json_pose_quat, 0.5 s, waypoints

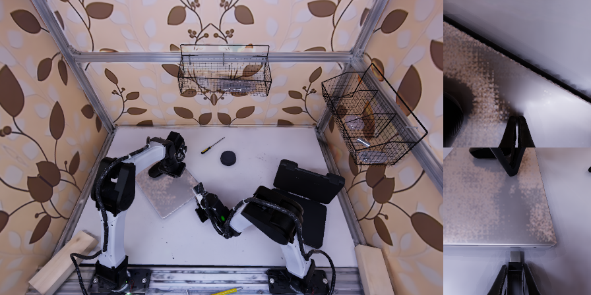R 295 51 13, 65 54 -54, 64 -77 0, 13. L 416 165 30, 13 -2 -99, -35 -94 -2, 0. Camera -127 -54 893, 63 1 -77, 0 -100 -1
{"right": {"position": [0.295, 0.051, 0.013], "rotation": [0.163, -0.825, -0.299, -0.452], "gripper": 0.013}, "left": {"position": [0.416, 0.165, 0.030], "rotation": [0.000, -0.982, 0.179, -0.065], "gripper": 0.000}}

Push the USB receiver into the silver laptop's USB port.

{"right": {"position": [0.301, 0.055, 0.012], "rotation": [0.163, -0.824, -0.299, -0.452], "gripper": 0.000}, "left": {"position": [0.414, 0.164, 0.022], "rotation": [-0.004, -0.982, 0.180, -0.058]}}
